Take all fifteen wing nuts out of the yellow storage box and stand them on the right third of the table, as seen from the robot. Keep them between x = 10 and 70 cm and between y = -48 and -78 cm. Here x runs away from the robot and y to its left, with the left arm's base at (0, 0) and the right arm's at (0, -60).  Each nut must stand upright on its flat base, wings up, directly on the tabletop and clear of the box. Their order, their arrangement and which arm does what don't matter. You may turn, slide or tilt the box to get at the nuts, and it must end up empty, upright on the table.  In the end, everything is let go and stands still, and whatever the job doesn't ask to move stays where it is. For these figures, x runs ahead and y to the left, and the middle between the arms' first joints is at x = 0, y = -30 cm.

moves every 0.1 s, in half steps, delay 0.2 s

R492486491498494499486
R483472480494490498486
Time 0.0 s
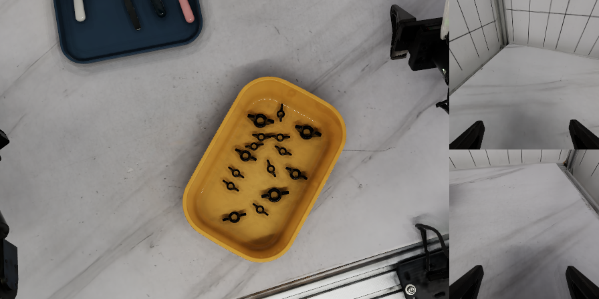C582 R572680329486550586599503514092 L400667284443531576580497560092

R456448452488474497478
R431432430483458495485
R402438400470436487477
R390458378459422482484
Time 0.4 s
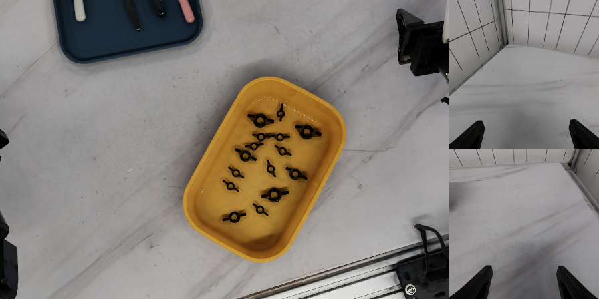C582 R569675325481552583598503520068 L400667284443531576580497560092

R382488355448408470477
R384508341444400463485
R390516334447398453478
R399512335452396450485
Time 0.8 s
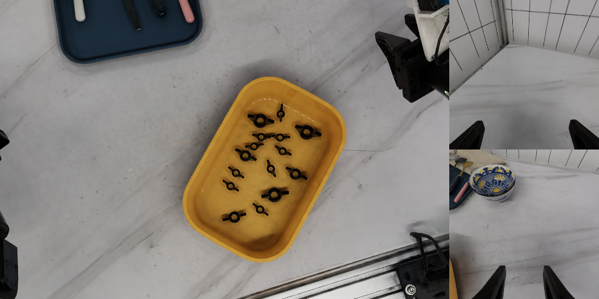C582 R551663311457563565583499555039 L400667284443531576580497560092

R404516336462398445492
R410514340469398443500
R413514341479404444500
R419512351488410442500
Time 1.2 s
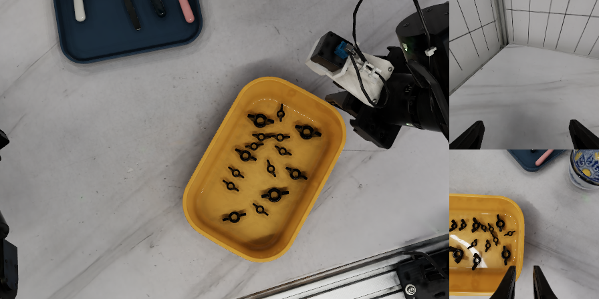C582 R531663288450583524542498591021 L400667284443531576580497560092

R429512366496426449500
R436512383500440456500
R460510415503460468500
R474506440503474476500
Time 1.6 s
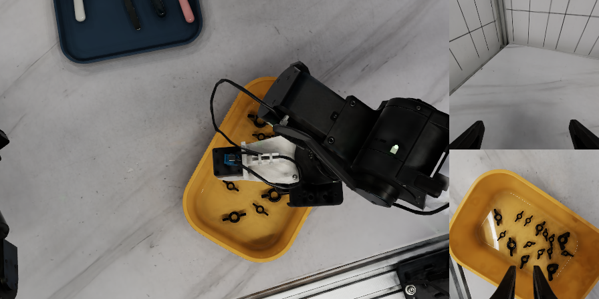C582 R513664264467594498492499600021 L400667284443531576580497560092

R494502471503490484500
R503496490501498490500
R509496498500500492500
R507494498500500494500
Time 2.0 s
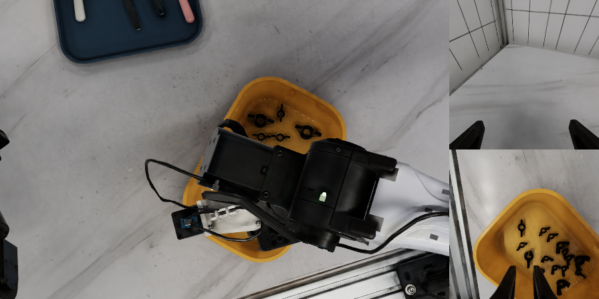C582 R507666255477597495476499597021 L400667284443531576580497560092

R505494497
R505496497
R503498497
R503500497
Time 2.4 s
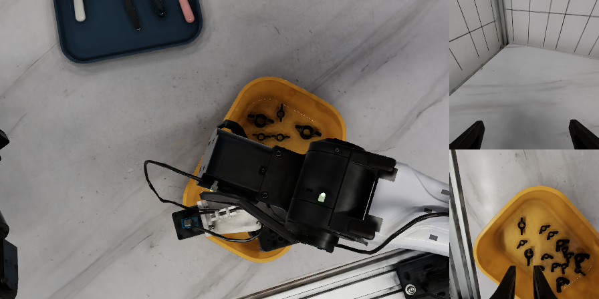C582 R507665255479598495476499597021 L400667284443531576580497560092

hold
hold
hold
hold
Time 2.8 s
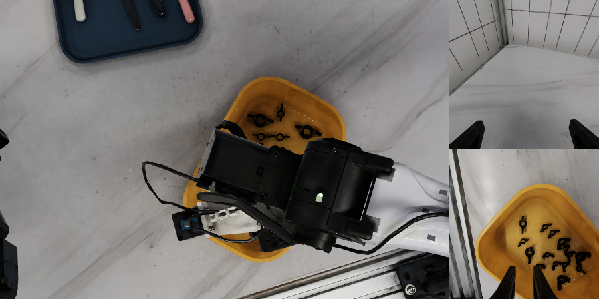C582 R508665255481598495476500597021 L400667284444531576580497560092

hold
R491516495500502500506
R484532491500502500506
R480570490
R481602494
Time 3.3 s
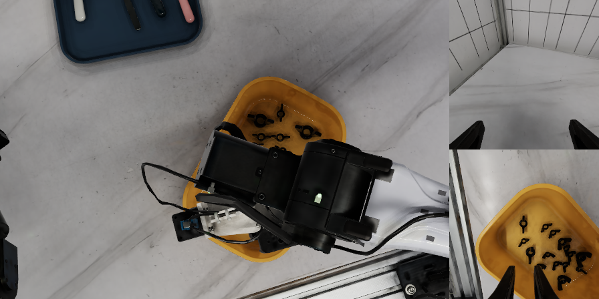C582 R508666254481598495476500597024 L400667284444531576580497560092

R488608499
R484592504502504507500
R479560506503504511500
R479540506503502511500
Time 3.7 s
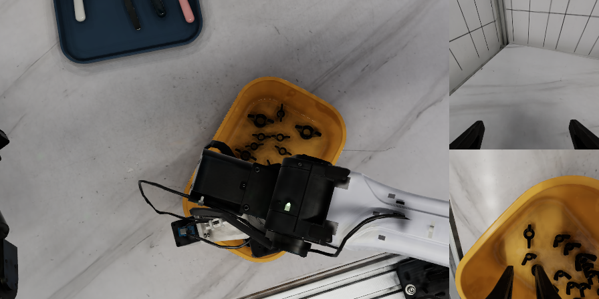C582 R507680252485599494476502597026 L400667284444531576580497560092

R484526506503502509500
R491520502
R498516499
R500514500
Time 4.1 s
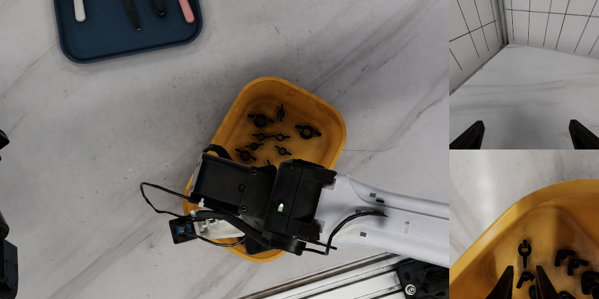C582 R505686253481598495477500597026 L400667284444531576580497560092

R504512499
R506514500
R507512498
R507512498
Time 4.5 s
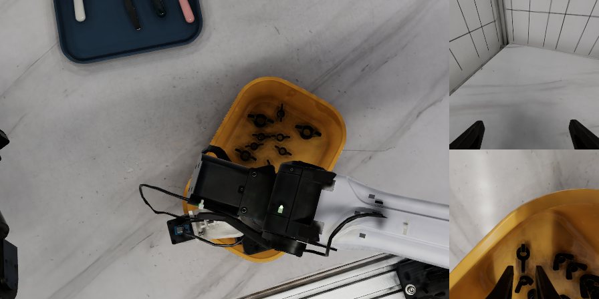C582 R504686253480598496477499597026 L400667284444531576580497560092

R506510500
R502506501
hold
hold
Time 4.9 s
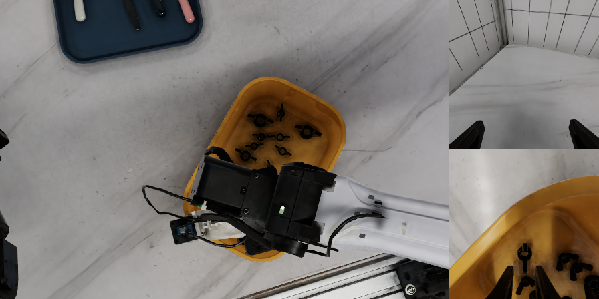C582 R505687253480598496477500597026 L400667284444531576580497560092

hold
hold
R502500501498500499474
R502500501498500499474
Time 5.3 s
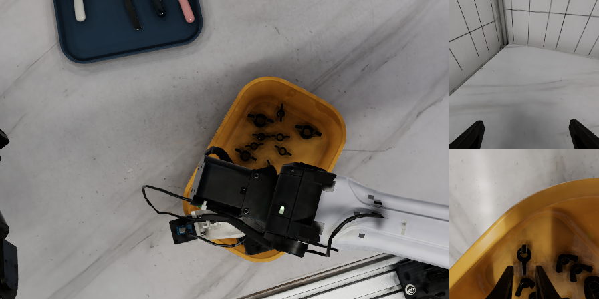C582 R504688253480598496477499597026 L400667284444531576580497560092

R502498501498500499490
hold
R502480499
R502464499
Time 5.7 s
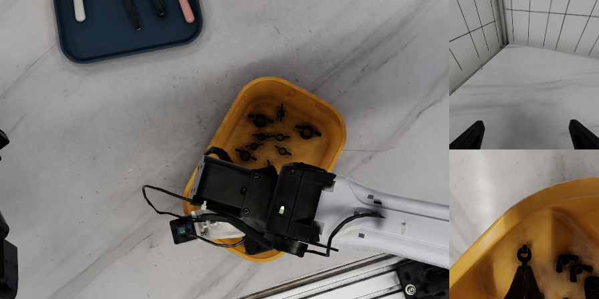C582 R505688253480598496477499597003 L400667284444531576580497560092

R501426496
R499390498
R494380498
R502392499
R514434496
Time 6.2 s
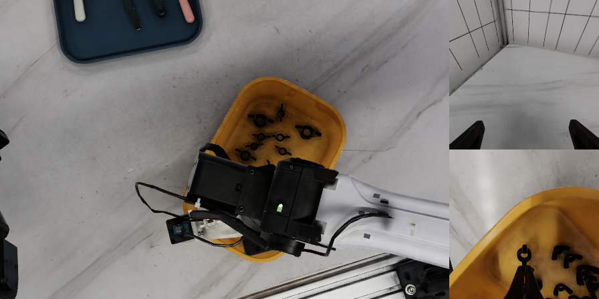C582 R504680253481598495477500597003 L400667284444531576580497560092

R516464494
R512476493
R503476497
R498474499
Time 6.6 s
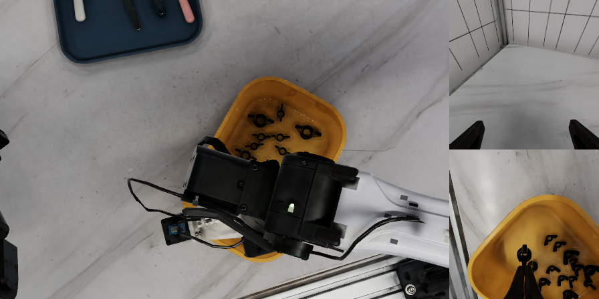C582 R505672253482598495477500597003 L400667284444531576580497560092

R496474499500498506498
R494474498502498507498
R494480498500498506498
R498490501
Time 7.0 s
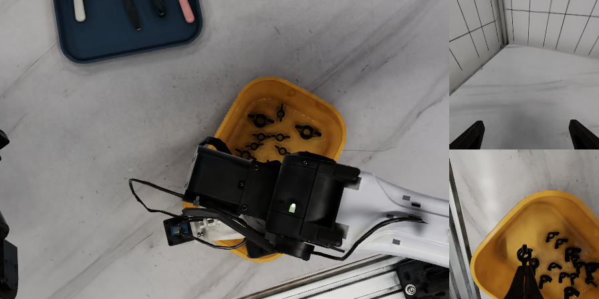C582 R505671253482598495477501597003 L400667284444531576580497560092

R500498500
hold
hold
hold
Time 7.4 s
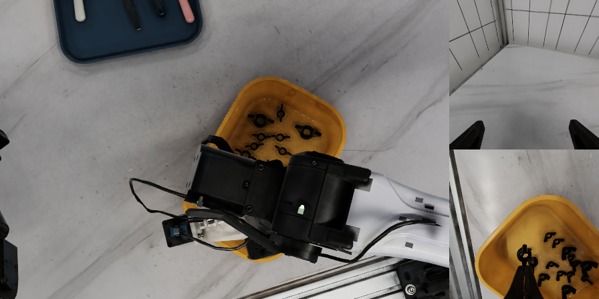C582 R505669252480598495477500597003 L400667284444531576580497560092

hold
R510500515502502501498
R521500529502504499498
R547498560502510499498
R570498581501514498498
R595502603499520496498
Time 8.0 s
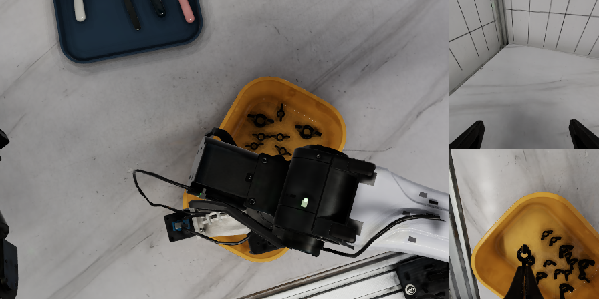C582 R506668255479598496478500598003 L400667284444531576580497560092

R605506610499524496498
R609510611497526495498
R609512609497526495498
R606514608497528495498
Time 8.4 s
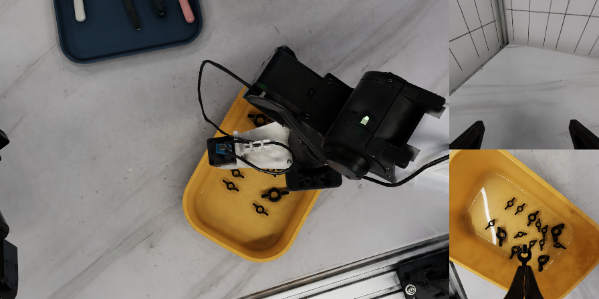C582 R519666274478598500494498600003 L400667284444531576580497560092

R603516610497528497498
R598520612497530497498
R595524618494530498498
R592530619494528498498
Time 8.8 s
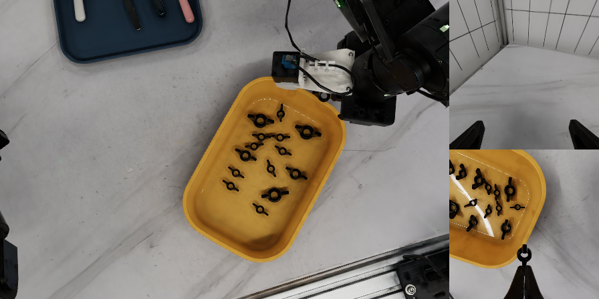C582 R537666294479598505515498599003 L400667284444531576580497560092

R590534618496528499498
R591544616496526499498
R589554616496524499498
R577566606498520501498
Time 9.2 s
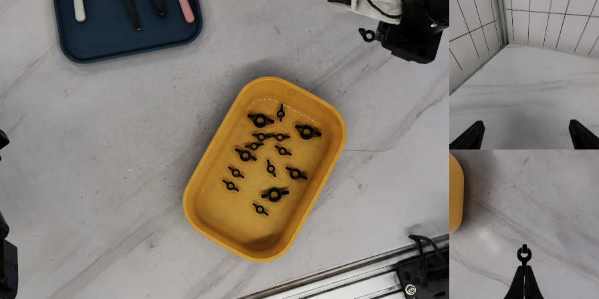C582 R554669315481598509535499594003 L400667284444531576580497560092

R564576594498516501498
R541576564498508501498
R524572545
R509558526
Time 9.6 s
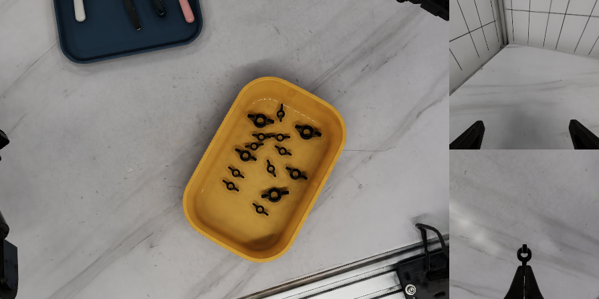C582 R567678331483598510546500589003 L400667284444531576580497560092

R504546516
R502538509
R501536502
R503536497
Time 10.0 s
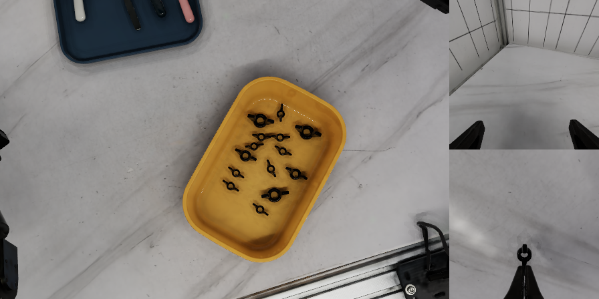C582 R569683336482598511547498589003 L400667284444531576580497560092

R502536492494500500498
R503536490492500500498
R503536490492500500498
R503536488492500500498
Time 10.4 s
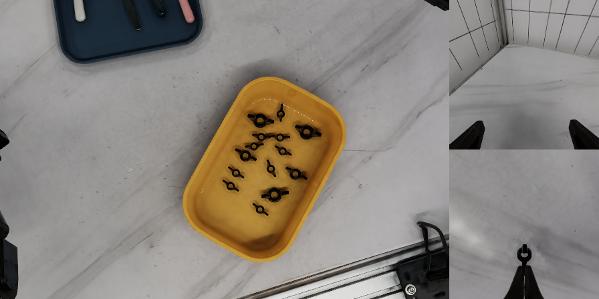C582 R569683337482598513546497589003 L400667284444531576580497560092

R501532488492502500498
R502518492
R500504500
hold
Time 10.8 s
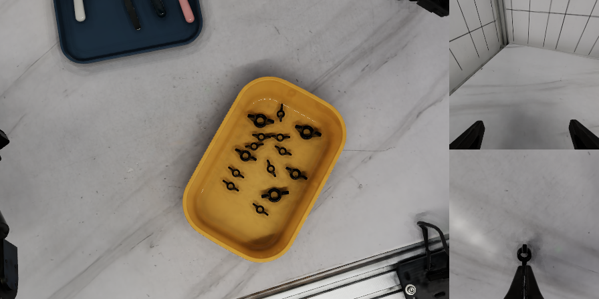C582 R569688336482598509546500589003 L400667284444531576580497560092

hold
R499496502500500500522
R500496500500500500522
R497480497500500500516
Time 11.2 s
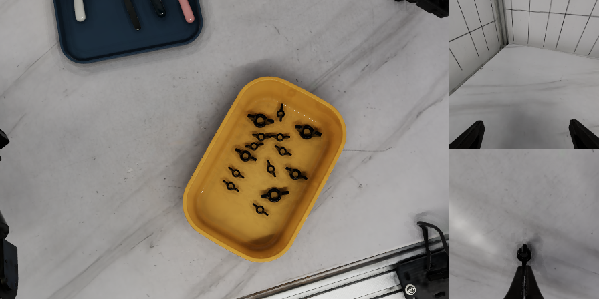C582 R569688336482598509546500589005 L400667284444531576580497560092

R495462494
R474436476501500502500
R454412457
R425404424505502506500
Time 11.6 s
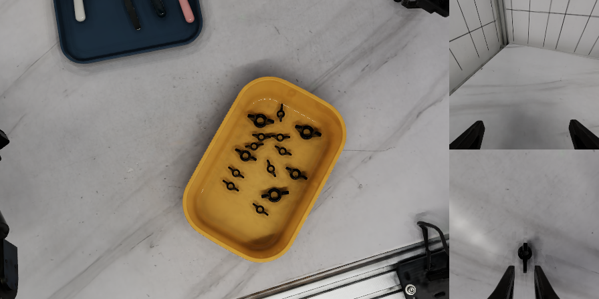C582 R569688335483598508546501589023 L400667284444531576580497560092

R400406395507502506500
R389432375502504507500
R389452375502506509500
R393470381502510509500
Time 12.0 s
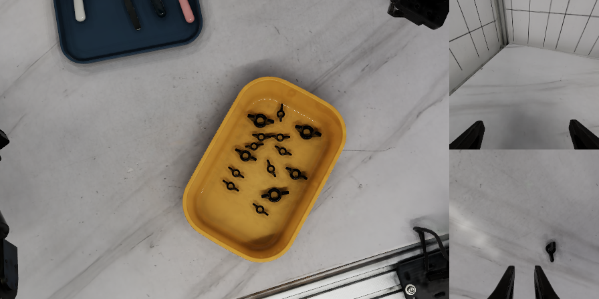C582 R558676325480597511544499590023 L400667284444531576580497560092

R394476385503512509500
R393478396507514511500
R392480401511516512500
R393488404511516512500
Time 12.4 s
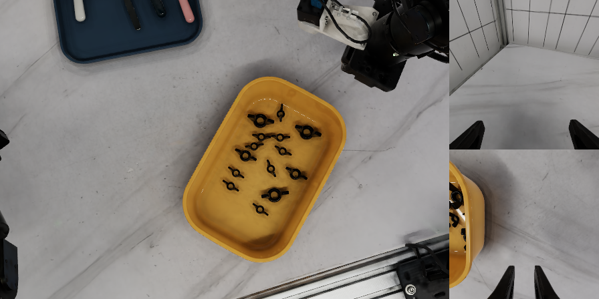C582 R539672303477597508542503591023 L400667284444531576580497560092

R394492406511518512500
R402494417511520512500
R409496427513520512500
R431494452512520510500
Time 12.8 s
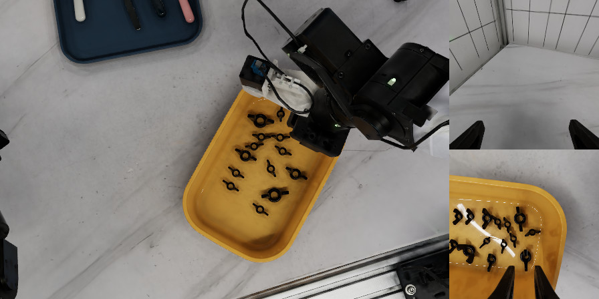C582 R522673283474596508541503591023 L400667284444531576580497560092

R446492470512518510500
R470492495510516507500
R483494508509514505500
R490496512508510502500
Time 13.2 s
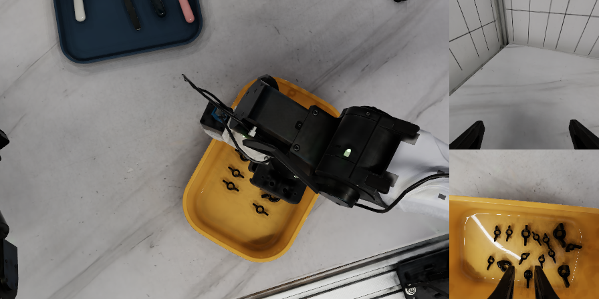C582 R511673272471595511544503590023 L400667284444531576580497560092

R493496510508506502500
R493494508508504502500
R491492508508504502500
R494494507508502502500
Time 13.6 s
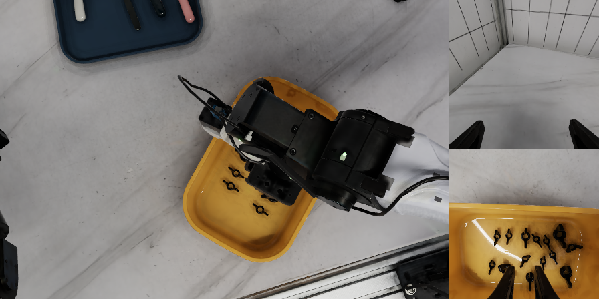C582 R510674272471595512548503588023 L400667284444531576580497560092

R494494505506502502500
R496494505
R499496502
hold
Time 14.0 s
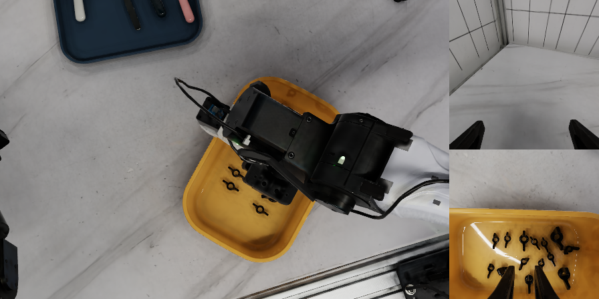C582 R509673273471594516549500587023 L400667284444531576580497560092

hold
hold
R499518498
R497538497
R497564497
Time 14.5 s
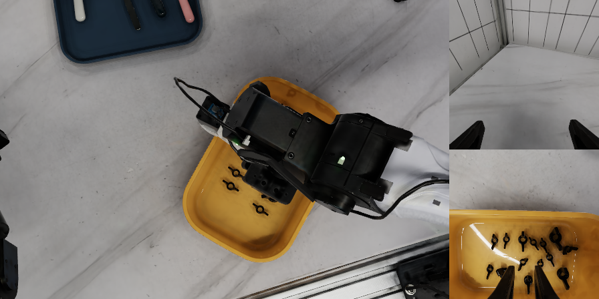C582 R509673273471594516549500587023 L400667284444531576580497560092

R498580499
R496574501
R493556502
R490532505
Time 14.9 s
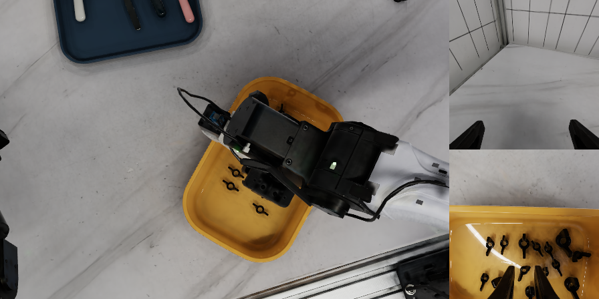C582 R510682273472595516549500587023 L400667284444531576580497560092

R493520504
R498516501
R502516499
R505516497
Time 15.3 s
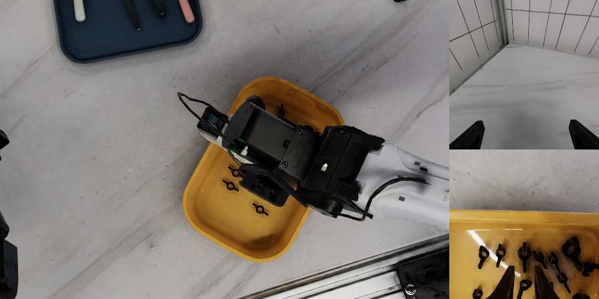C582 R508686273470594517549500587023 L400667284444531576580497560092

R507518498
R509518497
R509516497
R505508497
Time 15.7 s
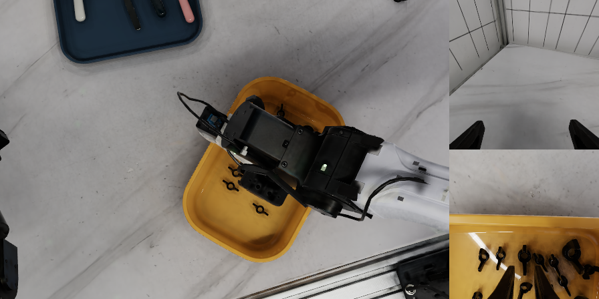C582 R508686273469594517549500587023 L400667284444531576580497560092

hold
hold
R499498502500502500476
R499498502500502500476
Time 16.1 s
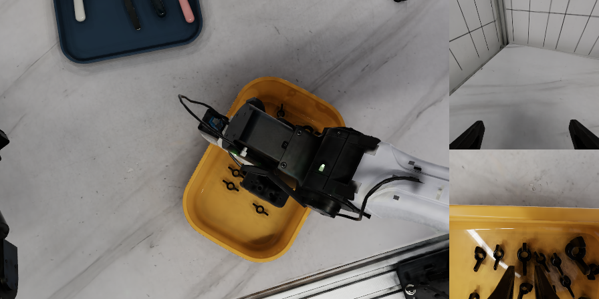C582 R509688273471594516549500587023 L400667284444531576580497560092

R500496500500502500491
R500496500
R500478500
R500462500
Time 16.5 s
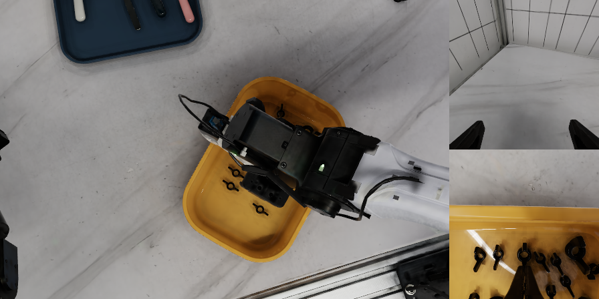C582 R509688273471594516549500587003 L400667284444531576580497560092

R500424500
R498390499
R500384500
R507400496
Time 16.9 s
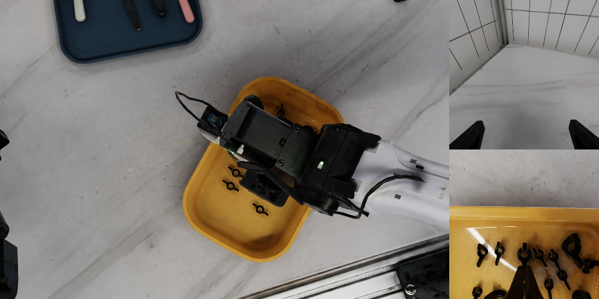C582 R509684273472595516550500587003 L400667284444531576580497560092

R517444491
R520476489497498495498
R515486492
R507482496
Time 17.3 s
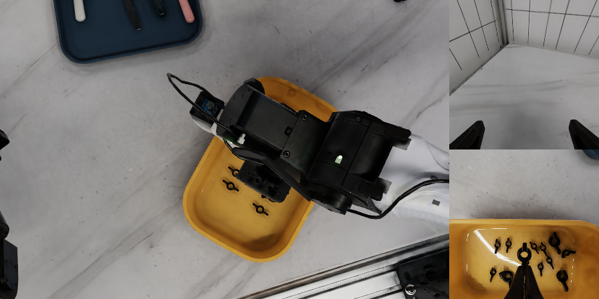C582 R507671274470594517550500587003 L400667284444531576580497560092

R503482497
R503480497
R501482498
R498484499
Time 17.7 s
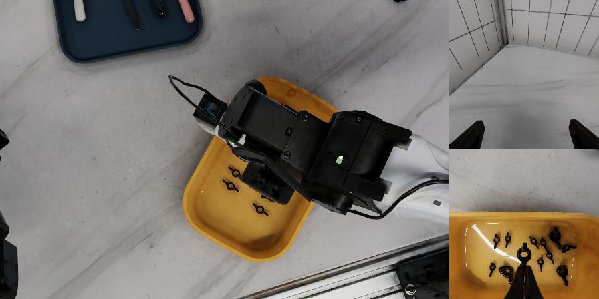C582 R509671273472595516550500587003 L400667284444531576580497560092

R498492501
R496496501
hold
hold
